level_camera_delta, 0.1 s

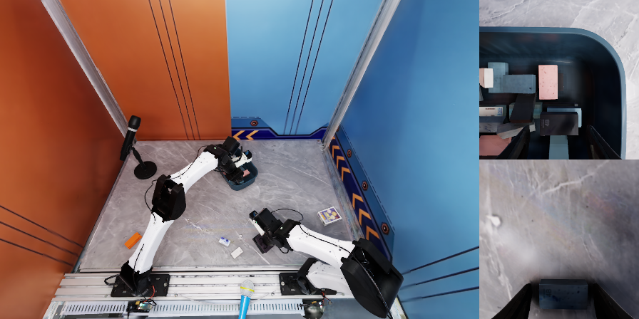R 95 862 290, -20 95 25, 79 1 61, 63. L -14 803 582, 37 90 22, 53 -1 -85, 57. Camera 874, 0 76 64, 100 1 0

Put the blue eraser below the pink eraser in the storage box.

R502509498499501499501 L481430466499487502501
